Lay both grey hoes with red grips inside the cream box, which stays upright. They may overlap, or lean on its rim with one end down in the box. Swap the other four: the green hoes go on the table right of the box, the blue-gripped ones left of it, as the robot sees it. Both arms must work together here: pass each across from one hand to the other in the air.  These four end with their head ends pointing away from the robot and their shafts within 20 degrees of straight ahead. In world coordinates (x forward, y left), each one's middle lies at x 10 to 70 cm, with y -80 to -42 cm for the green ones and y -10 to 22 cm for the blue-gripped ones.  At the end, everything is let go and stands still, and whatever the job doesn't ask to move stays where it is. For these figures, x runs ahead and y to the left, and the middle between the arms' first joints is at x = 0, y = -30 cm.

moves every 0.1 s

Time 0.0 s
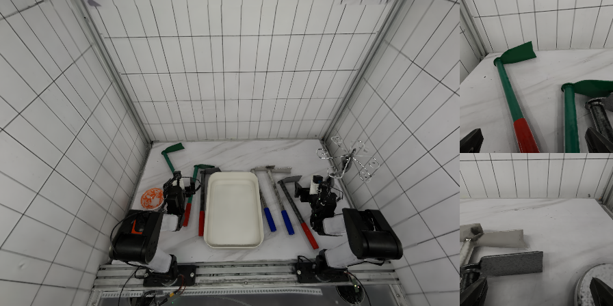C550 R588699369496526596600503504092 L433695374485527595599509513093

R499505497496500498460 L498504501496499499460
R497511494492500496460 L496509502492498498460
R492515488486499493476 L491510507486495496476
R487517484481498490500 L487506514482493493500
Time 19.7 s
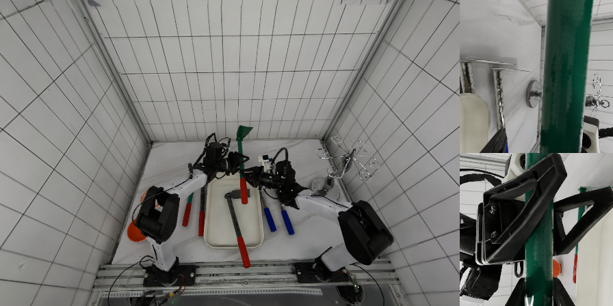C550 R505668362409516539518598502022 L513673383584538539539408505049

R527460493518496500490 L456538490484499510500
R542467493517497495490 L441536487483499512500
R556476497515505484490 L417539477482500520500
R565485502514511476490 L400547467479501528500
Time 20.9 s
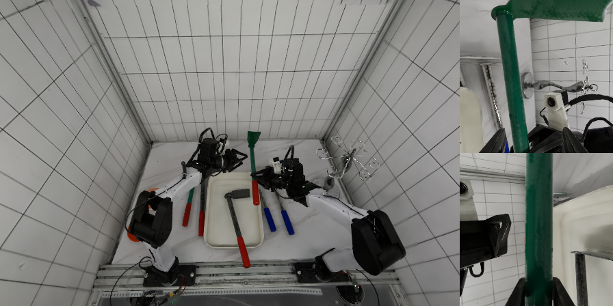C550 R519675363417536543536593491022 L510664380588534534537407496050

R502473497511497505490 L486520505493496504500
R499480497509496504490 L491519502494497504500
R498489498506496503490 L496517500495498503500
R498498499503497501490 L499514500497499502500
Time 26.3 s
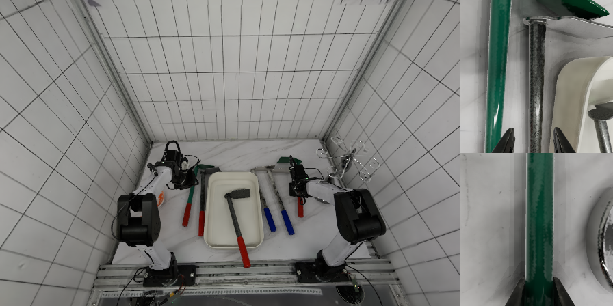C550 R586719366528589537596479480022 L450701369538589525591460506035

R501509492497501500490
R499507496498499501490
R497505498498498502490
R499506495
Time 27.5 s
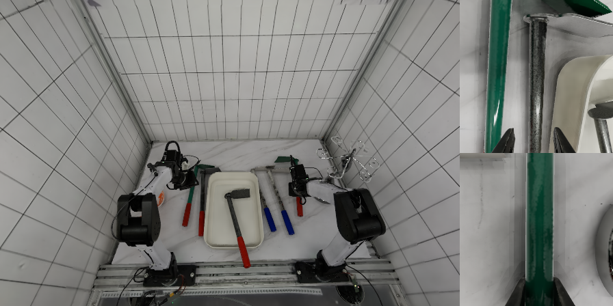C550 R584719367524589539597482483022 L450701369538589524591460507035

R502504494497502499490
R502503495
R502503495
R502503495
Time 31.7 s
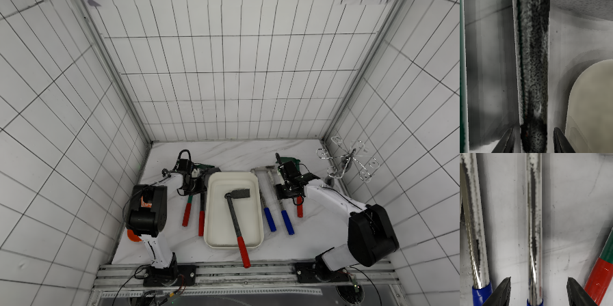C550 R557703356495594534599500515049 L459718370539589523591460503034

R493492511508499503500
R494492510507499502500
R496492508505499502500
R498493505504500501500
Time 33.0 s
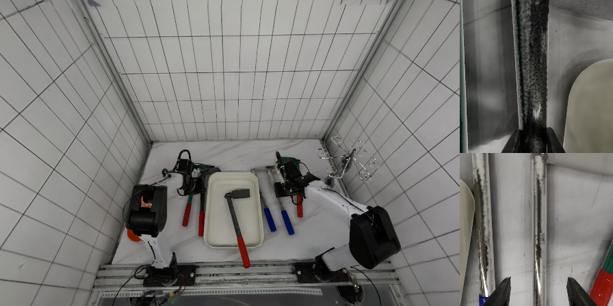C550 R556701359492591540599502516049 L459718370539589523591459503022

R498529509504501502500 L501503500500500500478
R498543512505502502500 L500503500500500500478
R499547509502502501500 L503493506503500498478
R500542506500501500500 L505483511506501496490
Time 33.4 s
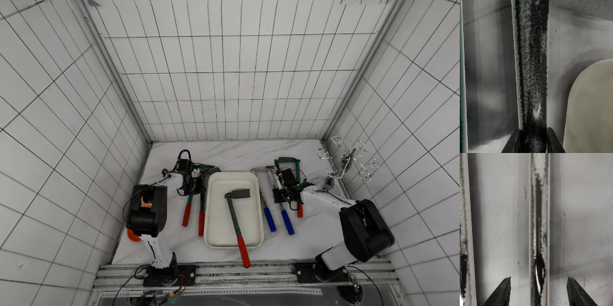C550 R556715358492591540599501516049 L459718370539589523591459503022

R500524506501501500500 L503474511506502495490
R501515503500501500500 L501466511506502495490
R502509502 L499455510506503493490
R502507502 L496444510506502491490
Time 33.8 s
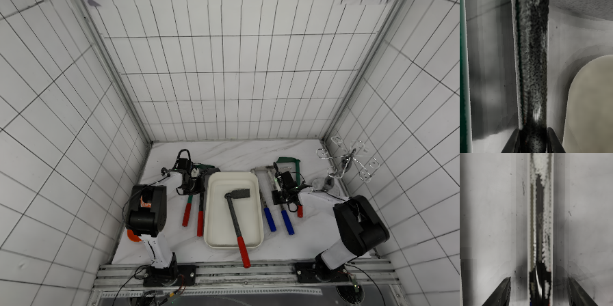C550 R556719359492591541599502516049 L458716369539590521591459503022

R502507501 L495435514508501485490
R502507500 L498429516510501481490
R502506500 L503428515511500475490
R502506500 L507429512511500472490
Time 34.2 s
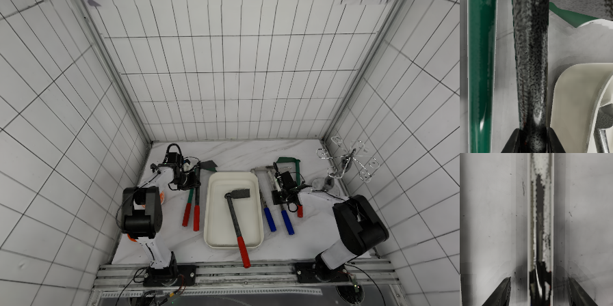C550 R556720359492591540599502516049 L453706372549584523585448506022

R502506500 L516427506510501469490
R501503500 L523421503509501468490
L540420495509502475490
L554420487509502482490
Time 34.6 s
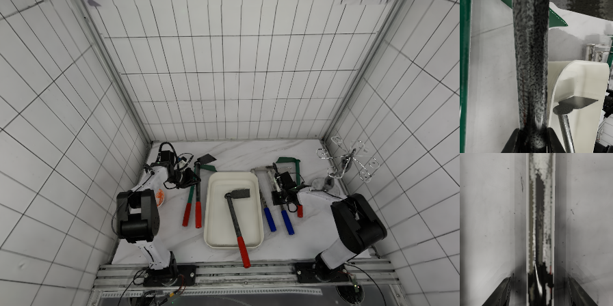C550 R556721359493592539599501516049 L457695371563573526574433508022

L565430475507501493490
L574442465503501499490
L560468462496495507490
L542489465490488513490
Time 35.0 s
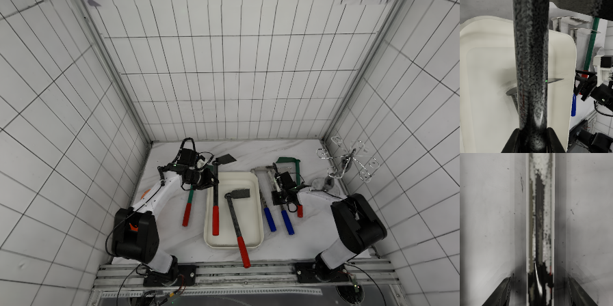C550 R556721359493592539599501516049 L481684359562575521577436503022

L524514470487482516490
L513529476487479517490
L509536486493484511490
L510536497499490504490
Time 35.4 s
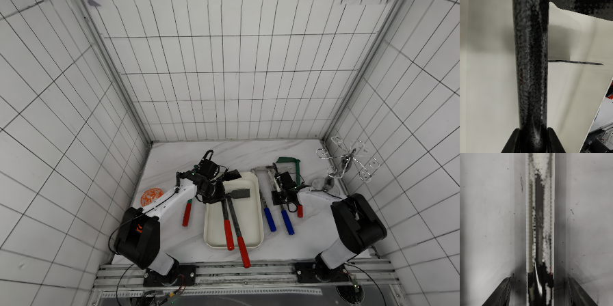C550 R556721359493592539599501515049 L486697347544589512586454522022

L507528504503494499490
L507518508504496497490
L508502511507498495490
L510494514508499494490
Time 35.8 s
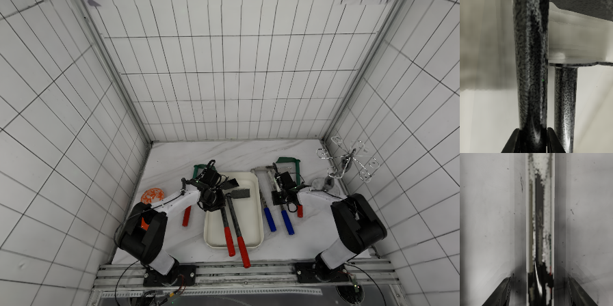C550 R556721359493592539599501515049 L485708344540591510587459526022

L509491513507499495490
L508491511505499496490
L504495507503499498490
L501500504501499500490
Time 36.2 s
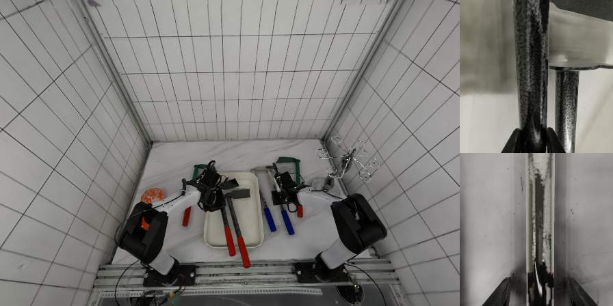C550 R556721359493592539599501515049 L485709344540591510587458527022

L498503500500498501490
L494506497499498503490
L495504498500499503490
L497500501
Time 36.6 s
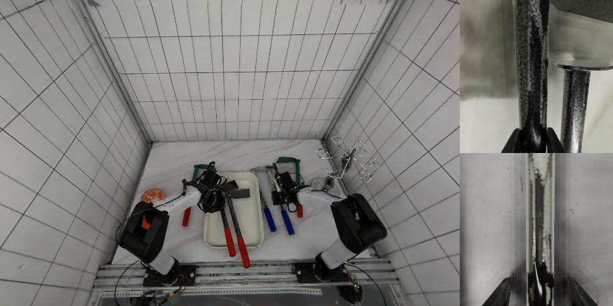C550 R556721359493592539599501515049 L484711343540591509587460529022

L498500501
L498500501
L498500501
L498500501
L498500501
L498500501
L498500501
L498500501
L498500501
L498500501
L498500501
L498500501
L498500501
L498500501
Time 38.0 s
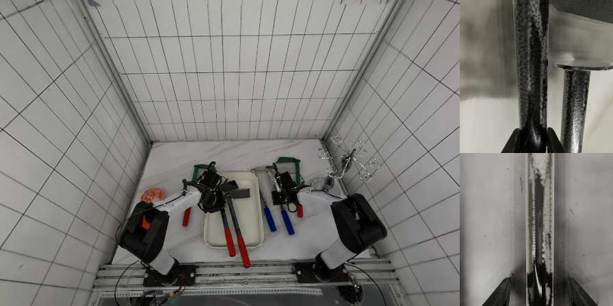C550 R556721359493592539599501515049 L484711343539592509587460529022

R500501500500500500460 L498496500500500501514
R500502501500500500460 L498492500500500501513
R500502500500500500469 L498492500500500501512
R500502500500500500480 L503490500499499497500
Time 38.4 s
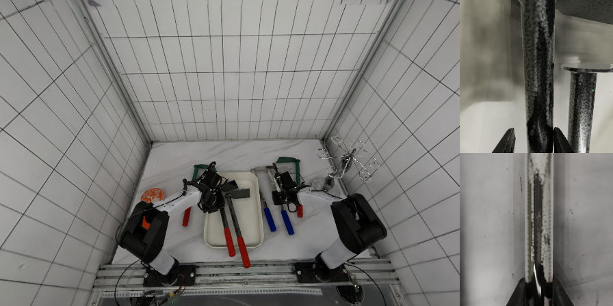C550 R556721359493592539599501515021 L483711343534593510589464527034

R500502500500500500480 L503489498498499496500
R500502500500500500480 L501487497497499496500
R498491510506501501490 L499479496496499495500
R497479520511501502490 L496472495496500495500
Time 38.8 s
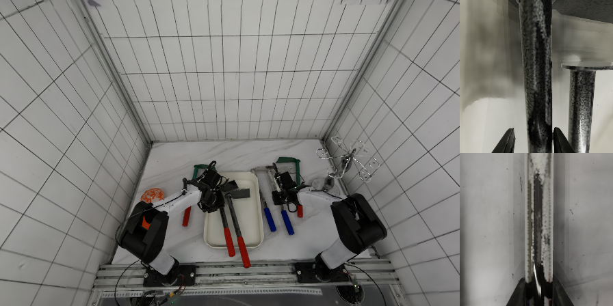C550 R556721359493592539599501515021 L482710343533594509590466525034

R498471517511501502490 L496456503499498487500
R499462513511501502490 L498444510502497480500
R496445505510500507490 L506437522507496470500
R493433498508499511490 L516435528511496463500
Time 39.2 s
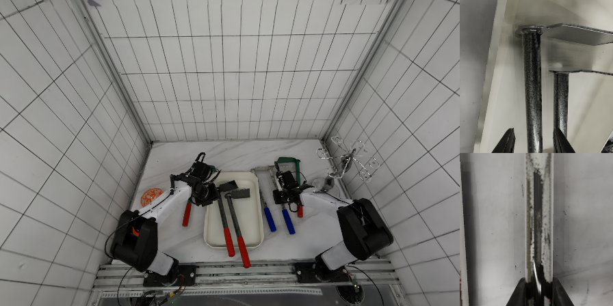C550 R556714358491590542599503515021 L477697348542589516585455528034

R476413499510497528490 L520439530512497460500
R461400503512495543490 L523440532514497458500
R453396506513493551490 L522441531514497458500
R449397508513490554490 L521442529514498458500
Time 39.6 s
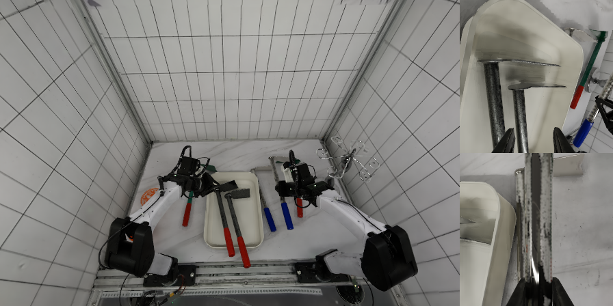C550 R549690358462578550593535516021 L478686359563571531566430526034

R449403508511487554490 L519444527514499459500
R450404509511484554490 L517445526514500461500
R454402509513482553490 L515447523514501464500
R458397508516481553490 L514448520514502466500
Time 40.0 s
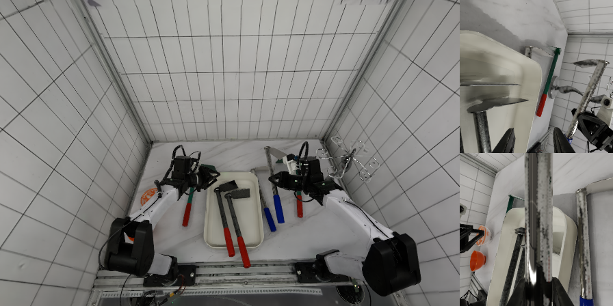C550 R538673360429552547566573519021 L480677368577547544543412520034

R464400507517481550490 L513452517513503469500
R469408505517482547490 L512456515511504471500
R475425502514485541490 L512460513511505473500
R479436500512488537490 L511461511511505474500
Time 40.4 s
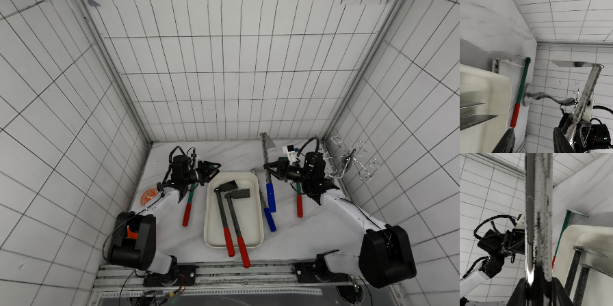C550 R531658364412519543532592525021 L482671374582528550525404514034

R480446500508491535490 L512461509511505475500
R479453500506494534490 L513460508511505475500
R473463499502494533490 L517459507512505475500
R471470500500496532490 L520460506512504475500
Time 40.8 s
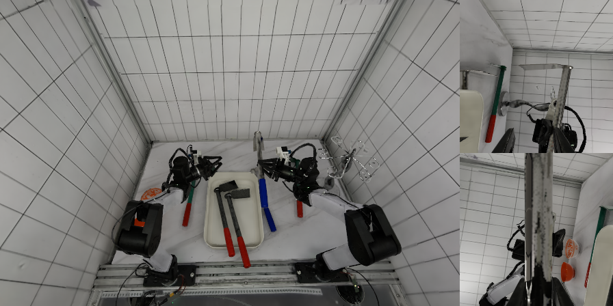C550 R522657367408494539499599512021 L484665381583506555503400506034

R467479505498499526490 L528466505510504479500
R464485508497502521490 L532471505508503482500
R467487502500501512490 L531475500506505488500
R471485499503499506490 L528477495506507493500
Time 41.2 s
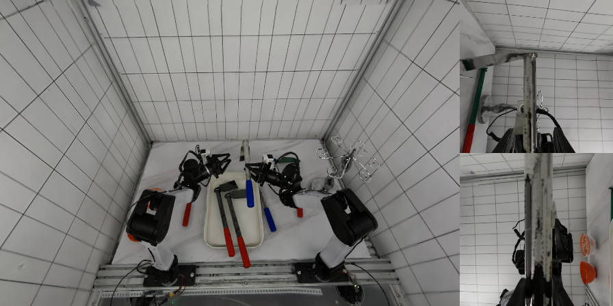C550 R509665368408491539487599494021 L494663383583495556491400503034

R484474499508500505490 L516478493505507495500
R493469502511501505490 L509482494505506496500
R498470502512501505490 L504485495504506496500
R499472502511501504490 L503486495504506496500
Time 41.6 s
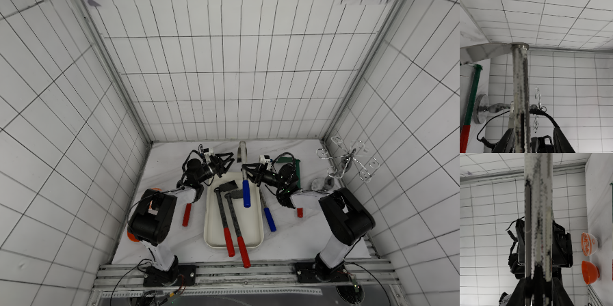C550 R507665368409491539487599492021 L497662383583493555491400502034

R498472501511500504490 L504486494504507496500
R498472501512500504490 L504486494504507496500
R498474500511500504490 L503488494503506497500
R499480498509500503490 L502491494502505498500
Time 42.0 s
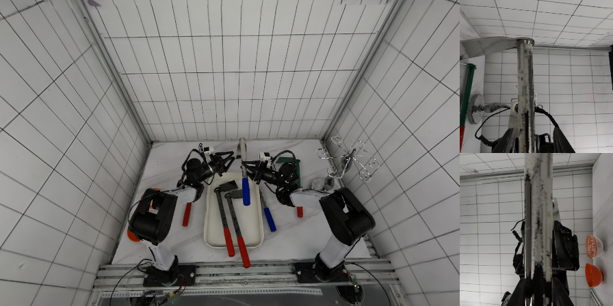C550 R507661369409487539485599497021 L497659383584490553488401500034

R500487497507500502490 L501495495501504499500
R500492497505500501490 L501498497
R500494498503500501490
R500496499
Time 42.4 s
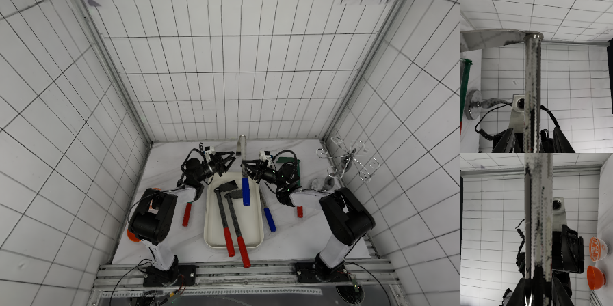C550 R506658368409484538483599502021 L498658382586488550487401499034

R500498499
hold
hold
L502500498501503500540
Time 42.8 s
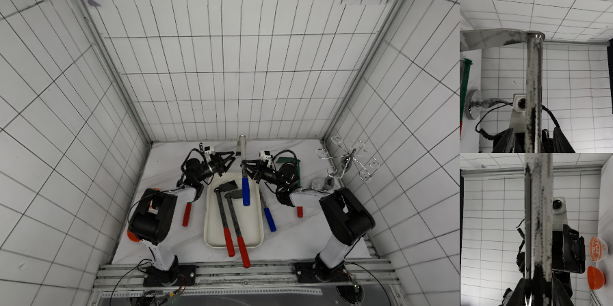C550 R506658368409484538483599502021 L498658382586488550487401499034

L505498496503507499540
L511498498503509499539
L517499500503509499518
L525499502501505500510
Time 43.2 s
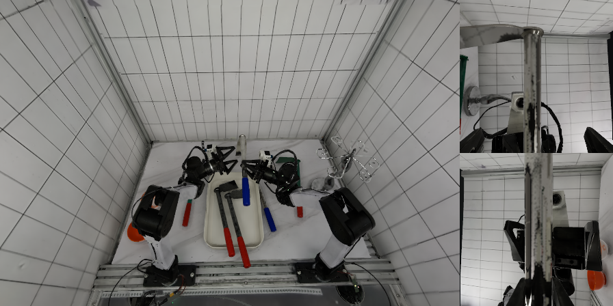C550 R506658368409484538483599502021 L500657383589486544486401498091

L532500502500501500500
L532499497500501500500
L528500496499501500500
L514504501
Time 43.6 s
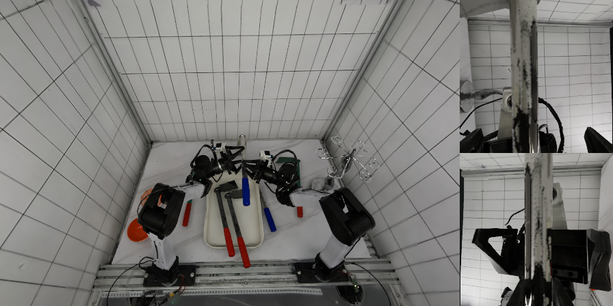C550 R506658368409484538483599502021 L511655380591484538484401496091

L506505504498498501500
L502507505498497502500
L502507504498497502500
L501506504498497501500
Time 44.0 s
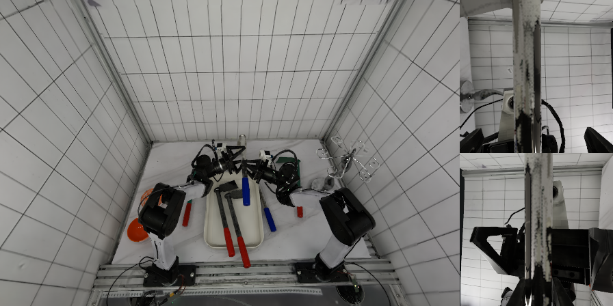C550 R506658368409483538483599502021 L511655381591485539485401497091

L501505503
L501504502
L501504501
L501504501
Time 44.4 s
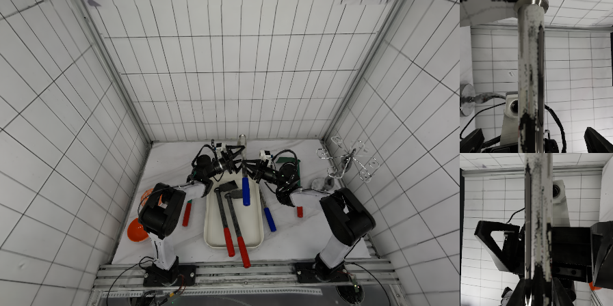C550 R506658368409483538483598502021 L510656382590485542485401497091

L501503500
L501502499
L501502499
hold
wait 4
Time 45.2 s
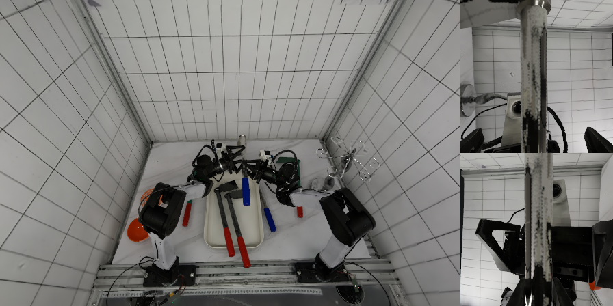C550 R506658368409484538483599502021 L511656382590486542485401498091

L501500499501501500460
L502500499501501500460
L502499499501501500460
L501498498501501500460
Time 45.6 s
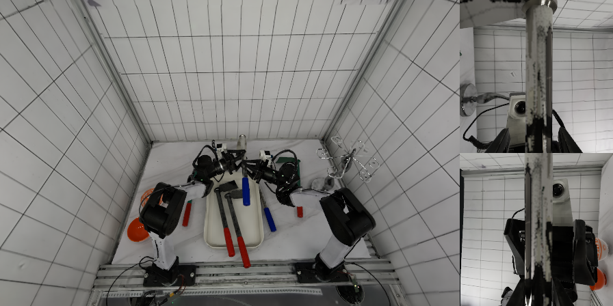C550 R506658368409484538483599502021 L511657382590486542486401498043

L501496499501501500460
L500497499501501500476
L500498499501501500480
L500498499501501500480
L500498499501501500480
L500498499
L501498499
L501498499
L501498499
L501498499
L501498499
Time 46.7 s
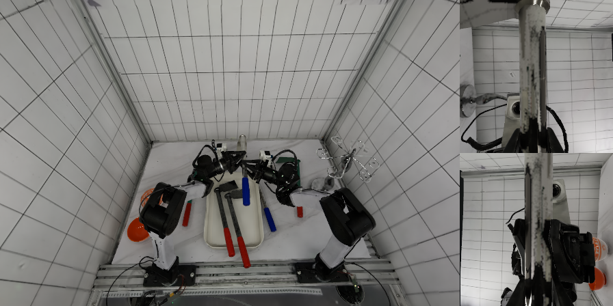C550 R506658368409484539483599502021 L511657382590486542485401497021

hold
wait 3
R499522500490499496540 L498480497507500497490
R499544501481498493540 L496461494514499493490
R499550501479498492540 L495456493516499493490
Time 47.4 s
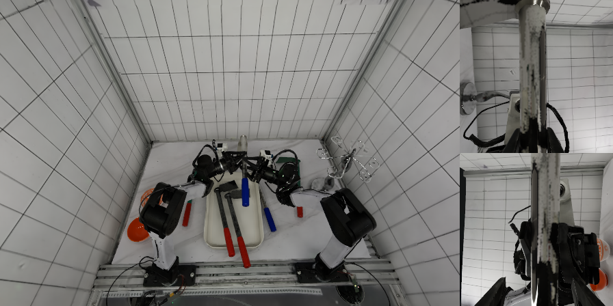C550 R507657368409483539482598503058 L511657382591486540486401497021

R498558501477498491534 L494451495517497491490
R504554501479498492528 L488455495516497492490
R510548500482497493513 L482461494514498493490
R525548499482496493500 L468474495512498499490
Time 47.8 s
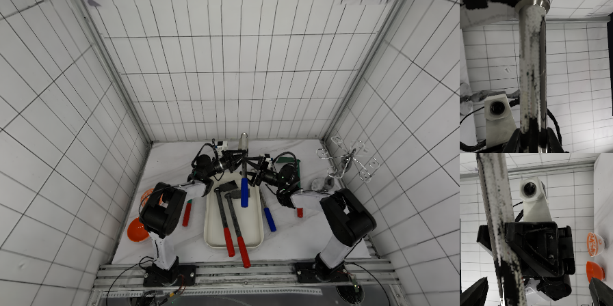C550 R508662367408487538484599495091 L511653380591482536484402491021

R539547498483495492500 L455485497511497505490
R550548497484496487500 L445496499510495514490
R552546493486495483500 L445502499510495522490
R545540492489494481500 L450502497511496526490
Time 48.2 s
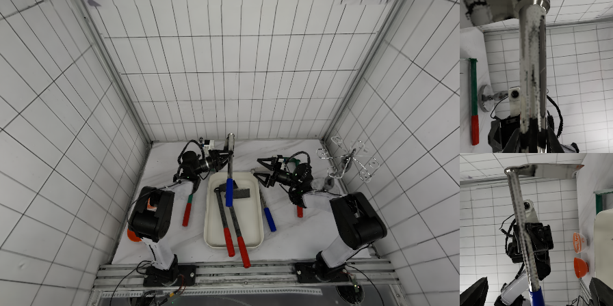C550 R524666368408496540493599493091 L495657382592495539499401488021

R540540493490494480500 L455505495510497528490
R528535496491495483500 L458507496508497528490
R521524501494497487500 L459506497508497528490
R513513502497498492500 L457510496507496531490
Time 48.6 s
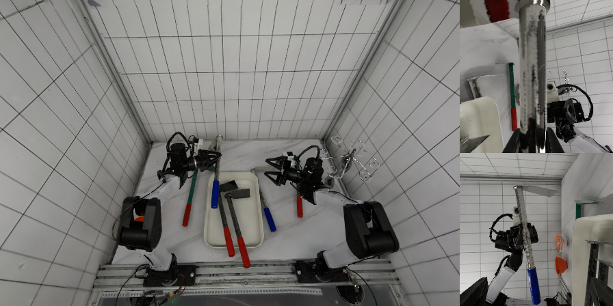C550 R533667369408506539506600498091 L483661383590515541523404485021

R509506503499499495500 L455514494506496533490
R506510502496499497500 L448523495504494539490
R504514501493499498500 L440531496503492545490
R504519501490499498500 L431536500503490549490
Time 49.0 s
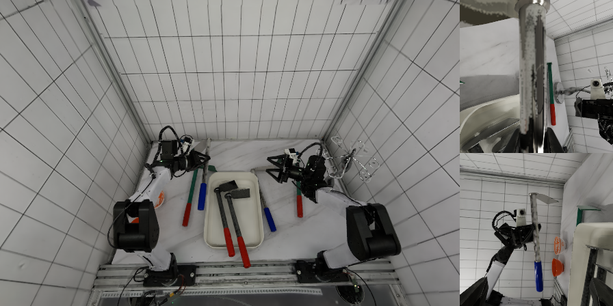C550 R535664370408505540508599506091 L467669384575546546558420485021

R504519500490499498500 L425541503503490552490
R504519501489499498500 L421546506501489553490
R504519501489499499500 L418550510501489554490
R503519500489500499500 L416553512500488554490
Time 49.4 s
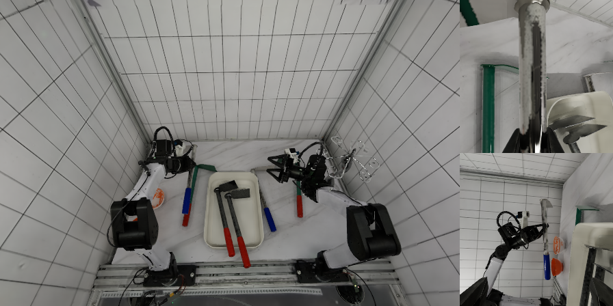C550 R536664370408506540509599505091 L447683386542575551589456491021

R501518500490500499500 L415552514501488553490
R500517500491500499500 L426554513502489545490
R500514500493500499500 L436557513503490538490
R500510500495500500500 L458550509503493524490
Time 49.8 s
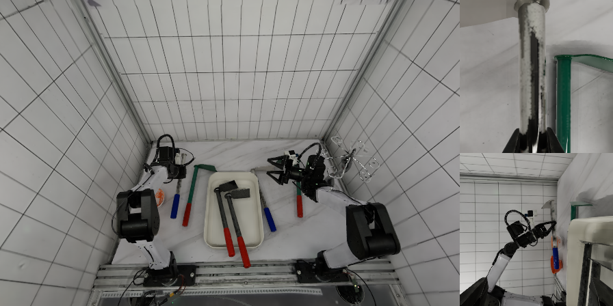C550 R536668370408510539510599498091 L431704387508587549600492497021

R500505500 L474540507503495514490
L484521506504496508490
L487509506504496506490
L488503505504496505490
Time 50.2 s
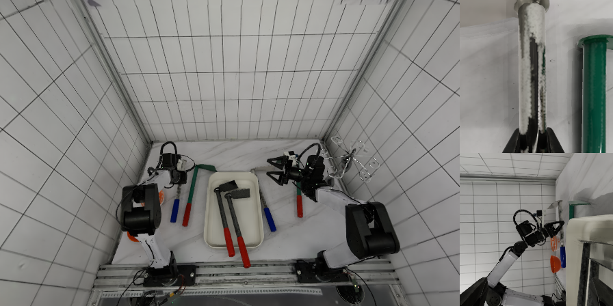C550 R536669370408510539510599497091 L429713387504588548600496497021

L488502502503496505490
L489509495499496505490
L490515488495496504490
L490519483492496504490
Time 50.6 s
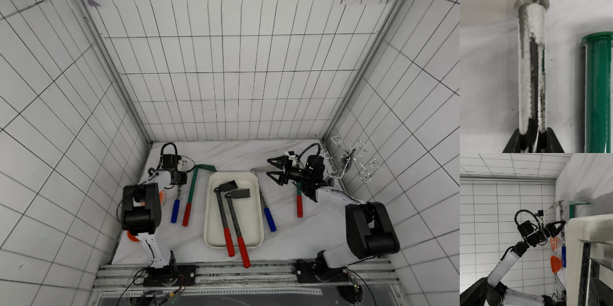C550 R536669370408510539510599497091 L429716386504588547600496498021

L491521479490496503490
L491515482492496504490
L490510486495496504490
L490505490497496504490
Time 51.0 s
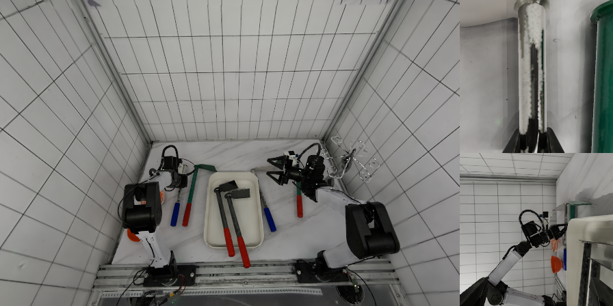C550 R536668370408510539510600497091 L429719383505591541600496498021

L490503493498496504490
L490502494498496504490
L490502494498496504490
L491502494499497504490
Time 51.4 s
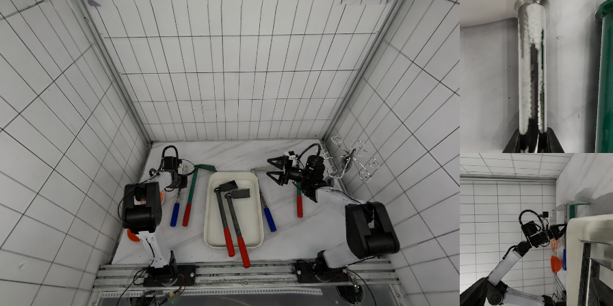C550 R536669370408510539510599497091 L428720383503591541600497499021

L492502495499497503490
L494501495499498502490
L496500495
L498500495
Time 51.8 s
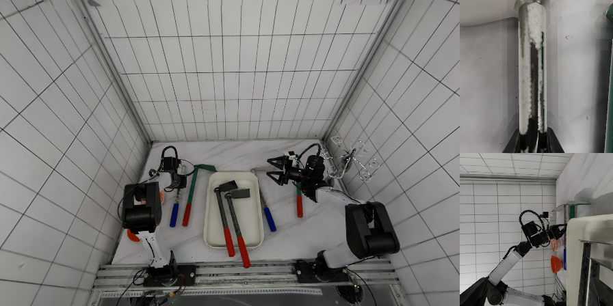C550 R536669370408510539510599497091 L427720382501591541600499500021

L499500495
L500500495
L500500496
L500500497
